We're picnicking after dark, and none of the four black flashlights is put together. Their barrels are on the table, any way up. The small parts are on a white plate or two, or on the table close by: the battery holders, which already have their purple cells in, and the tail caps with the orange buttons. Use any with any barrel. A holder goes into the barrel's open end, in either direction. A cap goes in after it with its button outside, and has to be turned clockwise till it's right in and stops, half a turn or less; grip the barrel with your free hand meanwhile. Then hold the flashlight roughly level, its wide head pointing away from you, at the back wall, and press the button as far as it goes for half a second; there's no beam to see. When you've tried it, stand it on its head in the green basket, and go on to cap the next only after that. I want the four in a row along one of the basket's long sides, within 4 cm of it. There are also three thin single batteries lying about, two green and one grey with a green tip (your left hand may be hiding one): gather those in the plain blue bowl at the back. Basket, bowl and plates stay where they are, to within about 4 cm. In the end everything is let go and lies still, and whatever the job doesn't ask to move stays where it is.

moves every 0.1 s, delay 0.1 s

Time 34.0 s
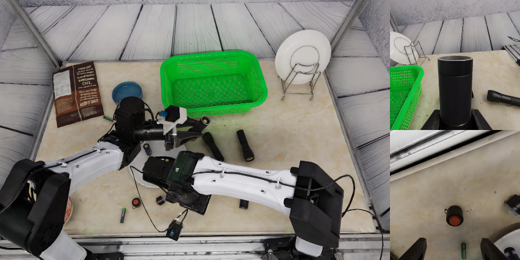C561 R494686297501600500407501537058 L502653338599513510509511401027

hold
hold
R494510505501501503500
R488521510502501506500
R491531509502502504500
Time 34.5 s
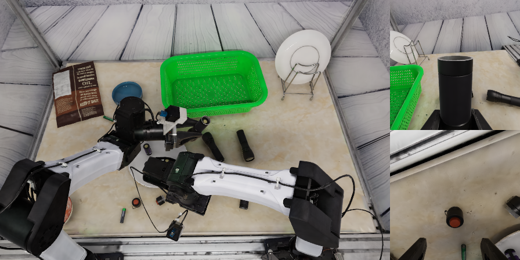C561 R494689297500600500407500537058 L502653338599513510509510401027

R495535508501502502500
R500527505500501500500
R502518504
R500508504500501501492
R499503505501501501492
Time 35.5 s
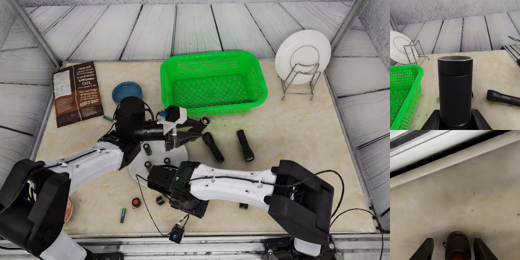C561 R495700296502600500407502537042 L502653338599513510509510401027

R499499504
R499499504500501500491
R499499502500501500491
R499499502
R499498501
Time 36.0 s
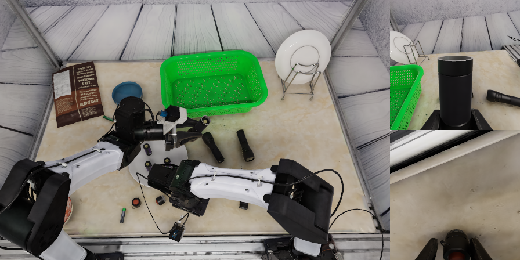C561 R495700297502600500408502538034 L502653338599513510509510401027

R499498501
hold
R500499500500500500467
R501500500500500500467
R501500499500500500476
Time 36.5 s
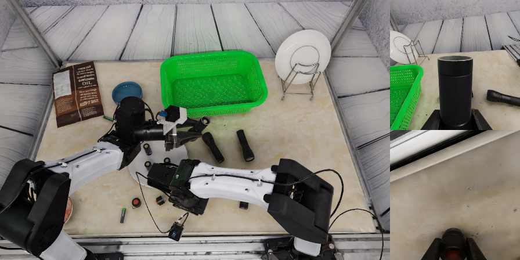C561 R494699297501600500408501538025 L502653338599513510509510401027

R501500499500500500476
R501500499500500500476
R508490497499500497490 L500498499
R515479494497500493490 L501498499501501499490
R510457493499497496490 L505493489508504497490
R502438494501494501490 L508488479514507494490
R497422495503489509490 L510488472517508493490
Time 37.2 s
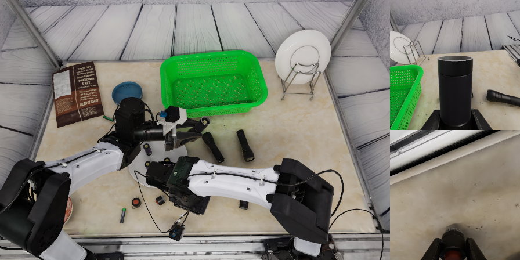C561 R495692297504600498408504538025 L502654337599512509508512401027

R497413495505485513490 L511485470519509493490
R504411501506485516490 L509483479516507494490
R509411508507487518490 L506484488513505495490
R517415518508491519490 L503487495509502497490
R522417526509495519490 L503490496506502498490
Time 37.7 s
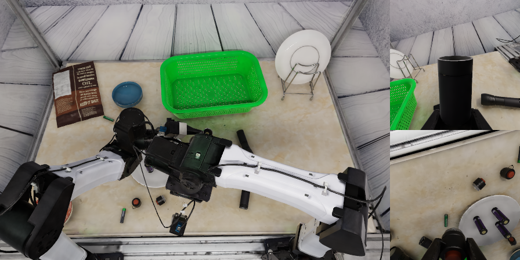C561 R493657301480598508406478525025 L504652330600506504502524403027

R528423533512499517490 L502493497504501498490
R531428536514501516490 L503493497504501498490
R534445538514503510490 L502494497503501499490
R534459540514504505490 L502496498
R522481530509502499490 L501498499
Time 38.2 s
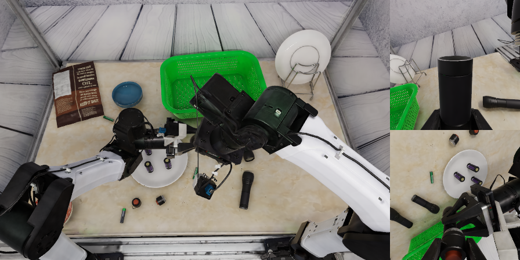C561 R505633317465591524413459527025 L504651329600505503501527404027

R510497522505500496490
R501504511502498496490
R497507507501498497490
R498502504502498499490
R499498503503498500490
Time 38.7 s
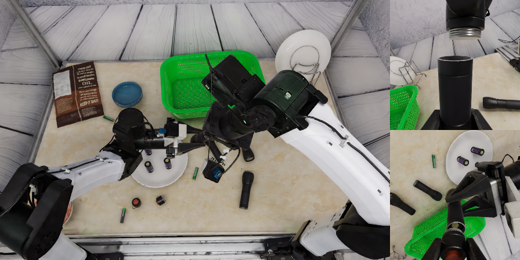C561 R509632323468591527412461528025 L504650329600505503501528404027

R499498503
R499498503
R499498503
R499498502
R499498502
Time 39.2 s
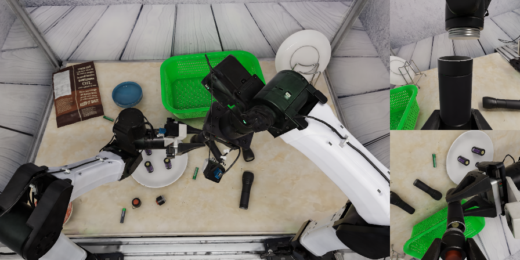C561 R509632323469591527411462526025 L504651329600505502501528404027

R498498502
R498498501
hold
hold
hold
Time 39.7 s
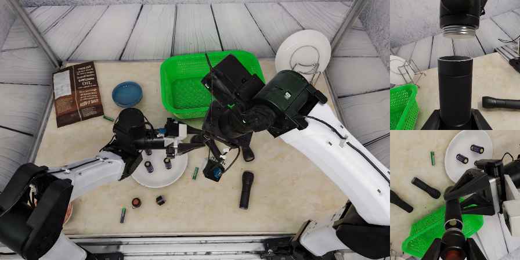C561 R509632324468590529412461526025 L504651329600505502501527404027

hold
R500504501498500500490
R499507503497499500490
R498511505496499498490
R496515507495499497490
R493519507494499496490
R492522506494500496490
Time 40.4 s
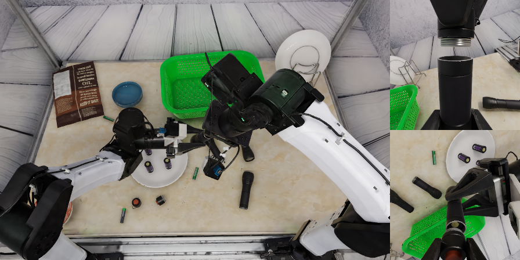C561 R508634326470591527411463526025 L504651329600505503501527404027

R494518504494501497490
R497514503495503497490
R497513502491516501490 L500498500
R497512502487528504490 L500498500
R497512502482545509490 L500497500
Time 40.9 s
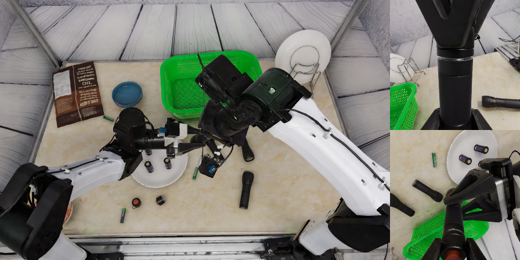C561 R507636327471592525414463536025 L504651329600506503501526403027

R498512502478556512490 L500497499
R498511501475564514490 L500497499
R498511501474569515490 L500498499
R498511501473571516490 L500498499
R499511501473572516490 L500498499
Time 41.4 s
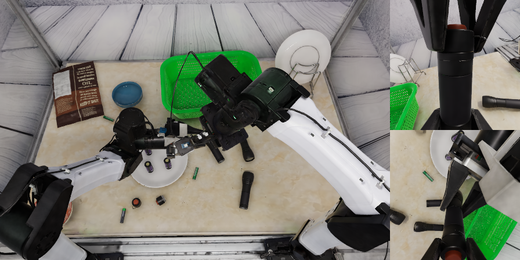C561 R507637327471592525467466588025 L504651329600506503501527404027

R499511500473573517490 L500498499
R499511500473573517490 L500498499
R499511500472573517490
R499511500472573517490
R499511500472573517490
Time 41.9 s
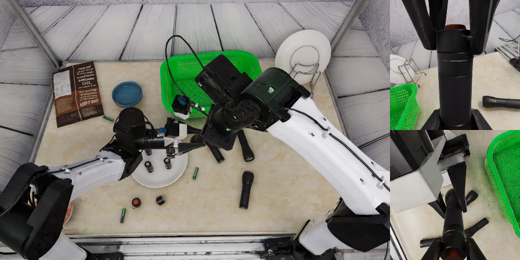C561 R507637326470592525549492587026 L504651329600506502500526403027

R500500500500500500490 L500498502
R500500500500500500490 L500498503503498499490
R500500501502495499490 L500497504504497499490
R501502499
R500504499
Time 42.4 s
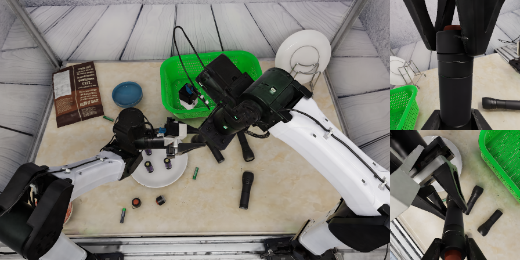C561 R507636326470592526560497580026 L505650329600505503501528404027

R500504498
R501508497493511501490
R501512497488520502490 L500502499
R501513497483533505490
R501513498480545508490
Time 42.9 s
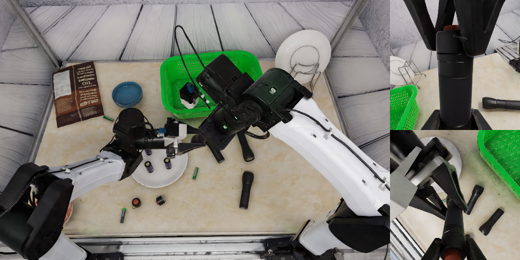C561 R507636325470592524565501576026 L505651328600505501499526404027

R500500500500500500490 L499500503
R500500500500500500490 L499499505
R500500500501496499490 L499499505
R500502498
R500502497
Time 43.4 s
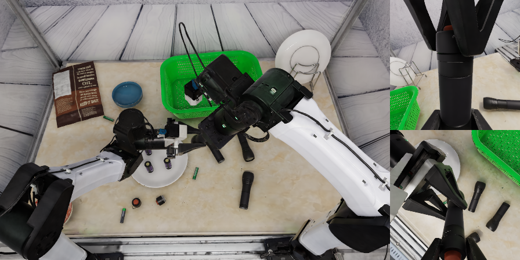C561 R507636326470592525572504570026 L505650329600504503501529404027

R500502497
R500502497498500500526
R500502497498500500526
R500502497498500500522
L500504499496501501490
L500504499496501501490
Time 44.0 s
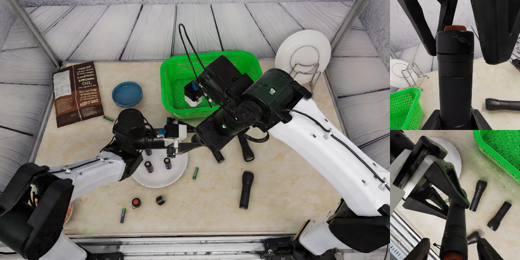C561 R507637325470592524571506570050 L505649329600503503502531405027

L500504499496501501490
R507496494498500497500 L500504498496501501490
R514492488496500495500 L500504499497501501490
R513479489500497497500 L500502502502501501490
R509468494505493500500 L499499506507501500490
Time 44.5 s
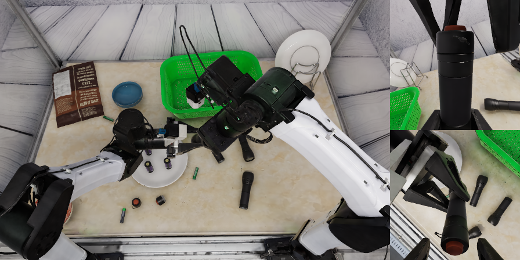C561 R509635323472593522571506570050 L505650329600504503501530404027

R501468499516481502500 L496489518523500497490
R496473503525470503500 L492482528537498495490
R494480503534460501500 L490473536551496493490
R491477503541454501500 L489466537559495493490
R488474504547451500486 L490457532565494492490
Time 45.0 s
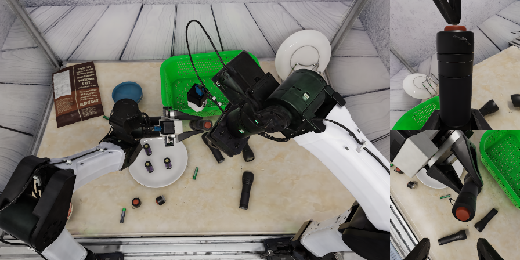C561 R512628321464588529550492586050 L503643338600497504505559420027

R484474504551450500486 L490452529567493492490
R484477504554452497492 L495457520560493493490
R484478503557454496500 L500464513553493493490
R484477502560457495500 L506480504536496495490
R485478502562459494500 L510493500522498497490
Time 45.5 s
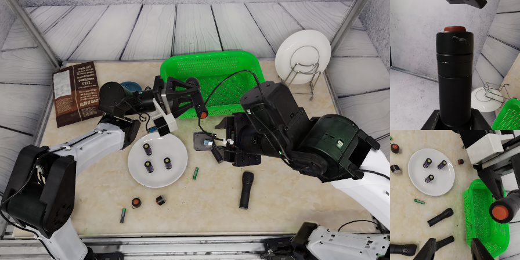C561 R511627318445571545495444583037 L501624346599483502517597482027

R485478502563463494500 L508504501510498499490
R486477502564466494500 L507507502504499499490
R484476506556473495500 L504508505
R483474509547479497500 L503508507
R484474512533487500500 L503508507
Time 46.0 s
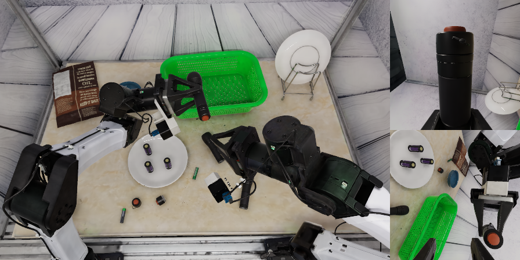C561 R510629317431547554460412525037 L502621345598481499519598497027

R489479512521493501500 L503508507498498500490
R493481508513496502500 L502507507498498500490
R495484507509498503500 L502504505
R496487505507499503500 L501501504
R496487505506500503500 L501500503
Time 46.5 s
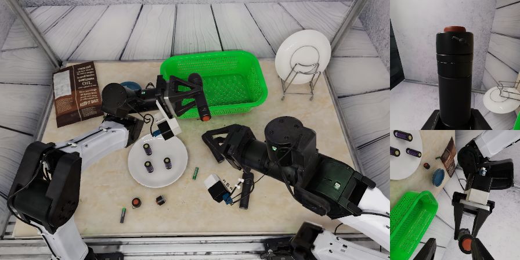C561 R507626319426539555456410505037 L503623346598481499519598496027

R497489505505500503500 L500500502
R497489504504500503500
R497491504504500503500
R498493503503500502500
R499496502
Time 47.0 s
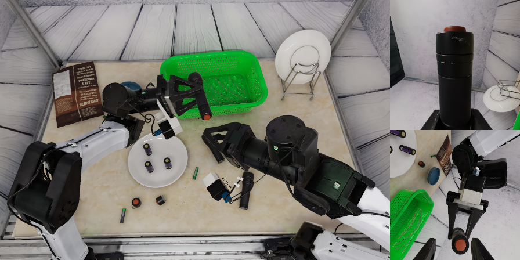C561 R506624319425535556458409501037 L503623347598481501519598496027

hold
hold
hold
hold
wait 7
R499499505499499501464
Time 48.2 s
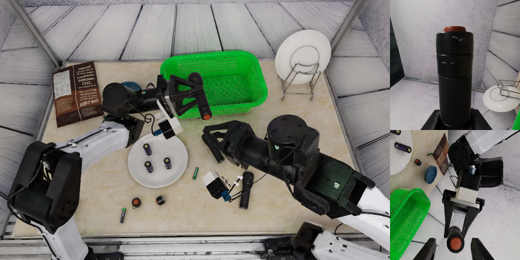C561 R506623320425534557459409499037 L503623347598481501519598496027

R497497510499498501464
R498497515500499501486
R498493516501500501500
R498487510503500502500
R498484506504500503500
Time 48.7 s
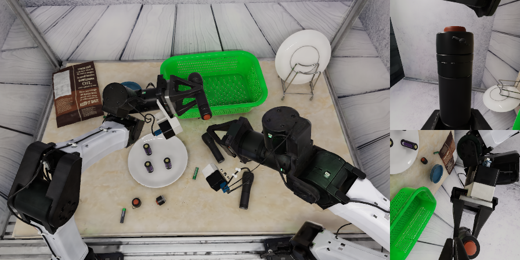C561 R507627326427538557456410504000 L503623347598481501519598496027

R498482502504499503500
R498482501504499503500
R498483500503499503500
R498484500503499503500
R498485500503499503500 L501500499
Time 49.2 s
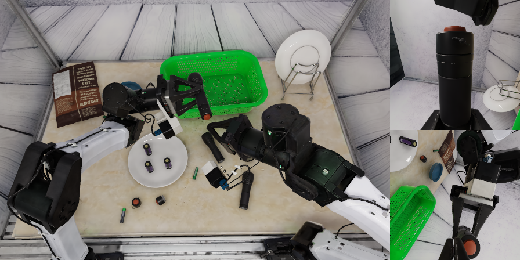C561 R507626326427537557456410503000 L503623347598481501519598496027

R498485500503499503500 L502500498
R499487500502499503500 L506500495500502500490
R499491500 L510500491
R502495504502502501500 L513500484502506500490
R504498508502504500500 L513499479503508501490
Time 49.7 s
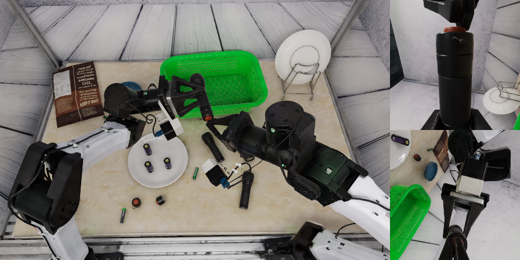C561 R506623326426534558459409501000 L504623346598481500519598495027

R506499513503507500500 L515498470506512502490
R508499518503510499500 L517498461508516503490
R507500518503509499500 L517496459509516502490
R507501518503509499500 L518496457509517502490
R507501518503509499500 L518496457509516502490
R507501517503509499500 L518496458509516502490
R507501518503509499500 L518496458509516502490
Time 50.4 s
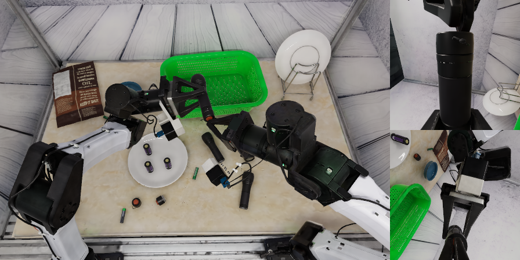C561 R506622327426534558458409501000 L505623345598481499519598495027

R507501518503509499500 L518496458509516502490
R507501518503509499500 L517496458509516502490
R507501518503509499500 L518496458510516502490
R507501518503509499500 L518496458509516502490
R507501517503509499500 L517496458509516502490
R507501518503509499500 L518496458510516502490
R507501518503509499500 L518496458510516502490
R507501518502509499500 L518496458510516502490
R507501518503509499500 L518496458510516502490
R507501518503509499500 L517496458510516502490
R505502514502507499500 L516496463508514502490
R503503510501504499500 L514496469507512501490
R500502504500502500540 L508497482504507501490
R498501498499499500540 L502498494502502500490
R498500499500499500538 L497499500501499500490
R498496499501499502513 L492500509500496500490
R495495506502499502506 L490500510500496500490
R491494512502498503500 L491500509500496500490
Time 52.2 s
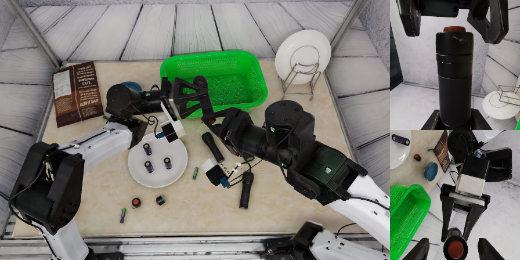C561 R506622327425534557459409500052 L505623345598481498519598495027

R488498525 L494500506
R486501533 L497500504
R489504531500500500500 L498500503
R492505524500501499500 L498500503
R496501511501500499495 L498499503
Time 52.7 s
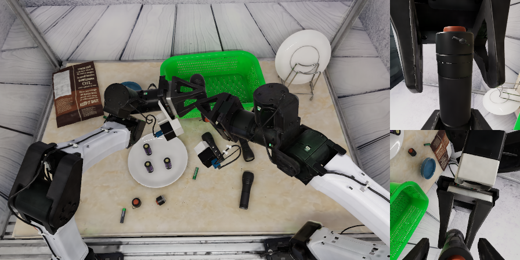C561 R502624338426534557459409501052 L504624345598481499519598496027

R498498504501500500495 L498499503
R499498501501500500491 L498499502
R500499501500500500494 L498499502
L498499500
L499499500
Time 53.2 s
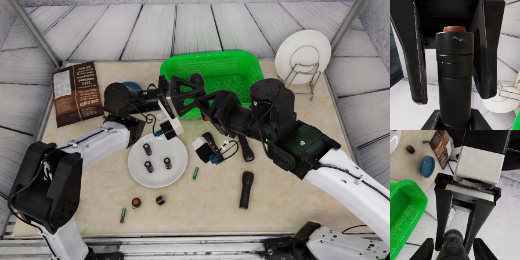C561 R501624340426534558459409500042 L504624347598481501519598495027

hold
R500502500 L500498499
R500502500500500500494 L500498499
R500501500500500500494 L500498499
L500498499
L500498499
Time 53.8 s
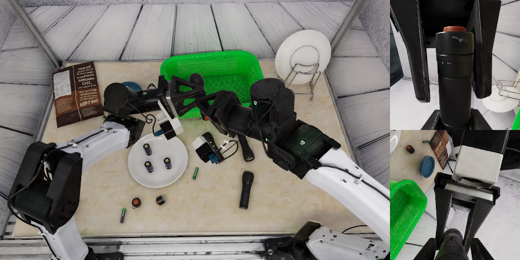C561 R501624340426534558459409500036 L504624347598481501519598495027

L500498499
L500498499
R500501500500500500464
R500501500500500500464
R500501500500500500474
R500501500500500500474
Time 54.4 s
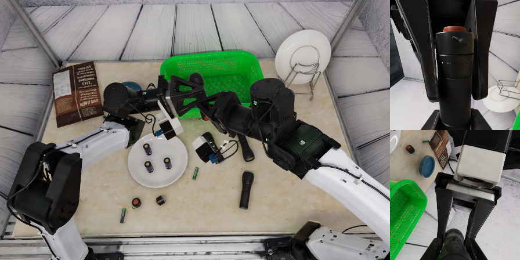C561 R501624340426534558459409500027 L503623346598481501519598496027

R500501500500500500474
L500500499500501500522
L500500499500501500522
L500500499500501500519
L500502501
L501505502
L501505502
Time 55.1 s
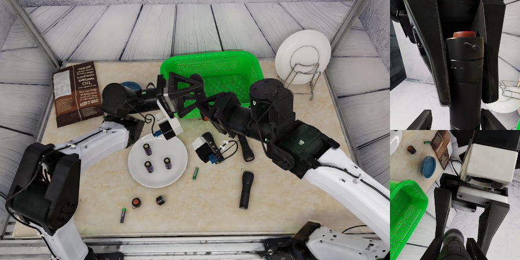C561 R501625340426534558458409501027 L503622346598480501520598497047

L494504498502502500500
L486503494506503500500
R502498504497503502490 L477508497502502500500
R505499509493506503490 L471515501496500501500
R512500526481516508490 L484522512480498501500
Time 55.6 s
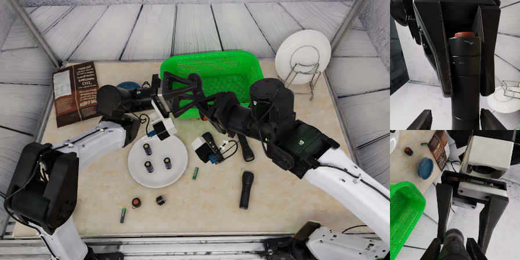C561 R501624340425533557460408501027 L497622346598479500521598499047

R517498540471525514490 L501526520464497501500
R522494551465534520490 L522534525449496501500
R525494553461539524490 L534542529438494501500
R528500551460542527490 L539551528432491503486
R530507549459544528490 L539557527430489504486
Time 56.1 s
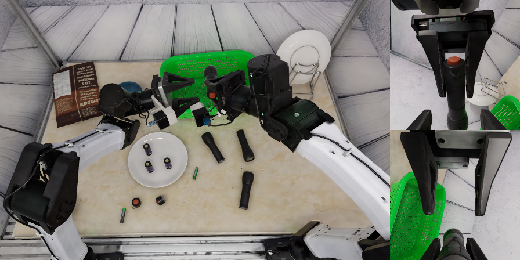C561 R509625359441545567489413548027 L503629352598484514521585452041

R532515545459547528490 L536562521430485507492
R533518542460548528490 L534564515431483508500
R535520539463551528490 L530568504432480511500
R538522537465552528490 L526568495434478513500
R540525533468554528490 L517568482437474516500
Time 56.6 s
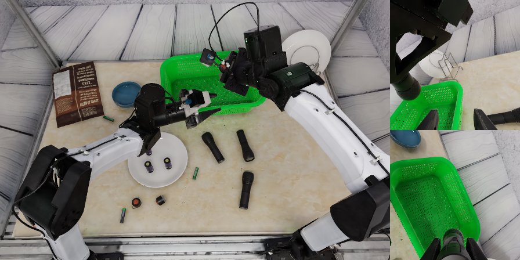C561 R520632376462561570543445572027 L516648355594512532527532409034

R542526531470556528490 L510565473440472518500
R542526529474557527490 L497562461444467521500
R541525529478557527490 L488559454448464524500
R534524521484548522490 L471555446454460529500
R527524514488539517490 L458551441459457533500
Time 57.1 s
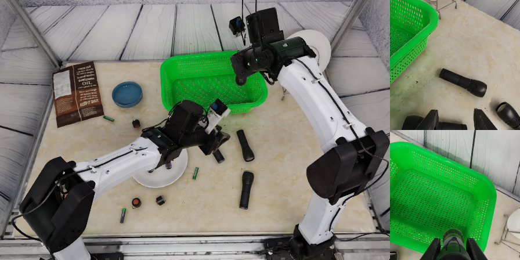C561 R536643391487576564595491531027 L520673340567564537562477425034

R517519502491525509490 L445541443469457535500
R509511498494515505490 L436533446477458536500
R505503497497508502490 L441529460485467531500
R504500498498505500490 L449526473491475526500
R503499498499504499490 L465518486495485517500
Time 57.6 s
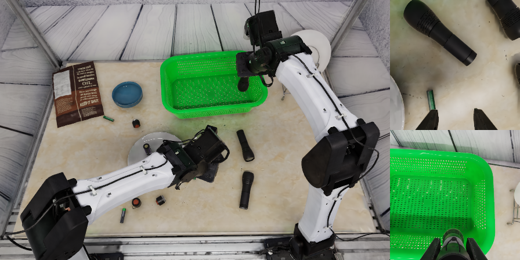C561 R539649392492580560599501513027 L506684322525591534592489462034

R503499499499503499490 L478511493497492511500
R503499499499503499490 L487509495498496507500
R503499499 L492508496499499505500
R502498500 L494507496499500504500
R501499501 L495507496498501504500
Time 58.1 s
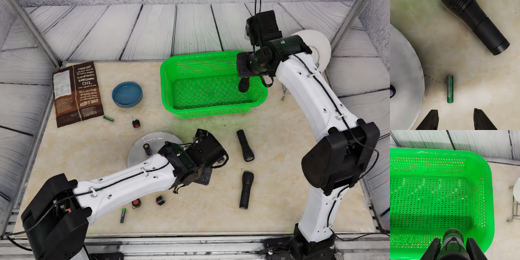C561 R540649391493580559599501510027 L500686321513593534596496473034

L496507496498501504500
R501502500 L497507496498501503500
R500502499 L498506497
L500505498
L500505498
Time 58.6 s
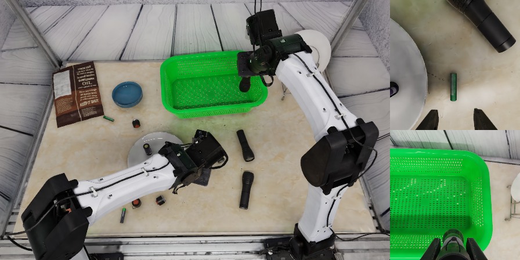C561 R540649391495581559600500509027 L499687320511594533596498473034

L500503499
hold
hold
hold
R497504508507500501490 L505509507502500498500
R495508517513500501490 L510517515504500496500
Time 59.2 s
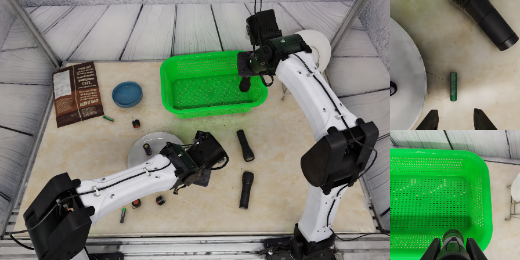C561 R540649392495580559600500509027 L499688320510594533596499473034

R494521513515500502490 L506528515503500497500
R494519509518500504490 L501533513501500499500
R495514502519499505490 L499525510
R494508500520499505490 L499517509501500499500
R494508499514499504490 L501508507
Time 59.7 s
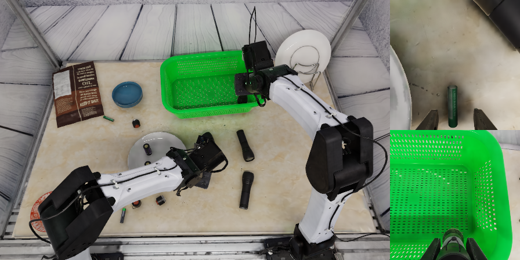C561 R542672389496578562600499508027 L499699322509594532596500472034

R495513498507499501490 L501505505501500499500
R494511501503499501490 L500503505500500499494
R495512502501499500490 L499503504500499499494
R495513501 L499501504500499499492
R495515501499499499490 L500501504500499499495
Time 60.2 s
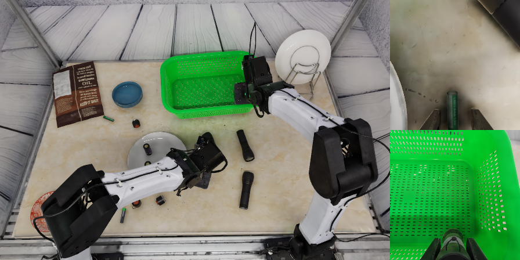C561 R541677389495576565600499508027 L499700322509594533596500471026

R496513499 L500500504500499499492
R496508499 L500500504500499499494
R495505499500499500519 L500500504501499498479
R495504499500499500519 L501499503501500498481
R496504499500499500516 L502499501500500499492
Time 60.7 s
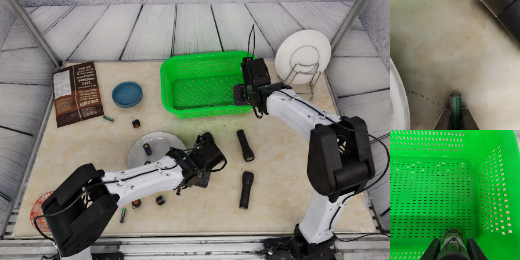C561 R541679390496576564600499508044 L499701323510594533596500472009

R496505498 L501500499500500500492
R496506497 L500500499500500500492
R498506497
R502502489496499498500 L496492496498500502492
R505498481493500497500 L492484492497500503492
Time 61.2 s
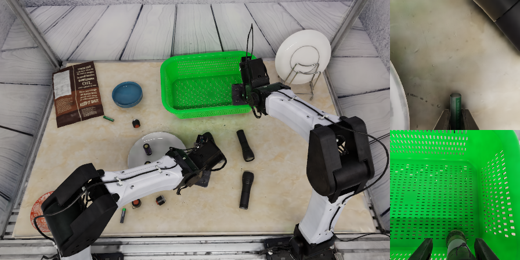C561 R540679390495576565600499509044 L499701324510594533596500472009

R507478471492500497500 L494460497499500501492
R507456464493500497500 L498436504502500497492
R497442460497497499500 L502423529507497491492
R486436461502495501500 L502423550510494487492
R475468448497490500500 L491439566509492489492
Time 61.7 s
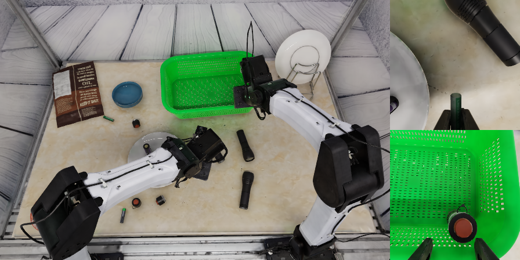C561 R539668379495579561599497512044 L500683331514592537597495476009

R470502436490487498500 L482455572507491492492
R473532425483485495500 L473469573505492495492
R478547420478485494500 L469479571504492497492
R481544419479485496514 L461485567503493498492
R483537420481485497514 L458484566504493498492
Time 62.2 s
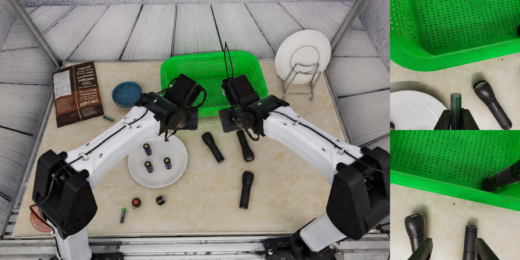C561 R526678354489589545595495532050 L488669363515587548599487491009

R485530434486487499508 L452486564504493498492
R486525450490489501500 L448489561504493498492
R494519470493493501500 L443495556503494499492
R499512483495497501500 L439499552502494500492
R500503493 L436502547502494500492
